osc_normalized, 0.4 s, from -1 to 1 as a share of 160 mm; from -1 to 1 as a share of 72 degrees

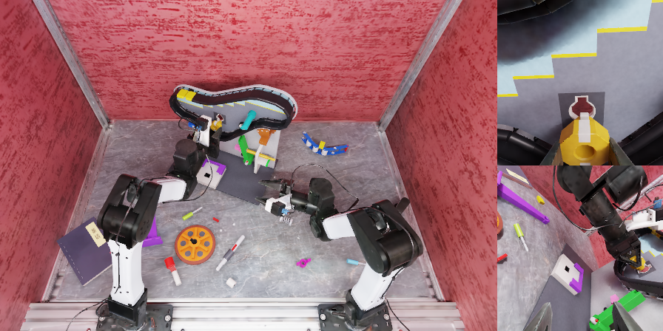R 333 -46 154, 36 93 -10, 62 -15 77, 51. L 545 108 194, 92 -39 -1, -39 -92 0, 37. Camera -132 21 962, 57 -3 -82, -1 -100 3

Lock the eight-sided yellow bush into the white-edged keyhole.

[0.000, 0.000, 0.000, 0.000, 0.000, 0.000, -0.13, 0.017, -0.008, 0.002, 0.000, 0.000, 0.000, 1.00]
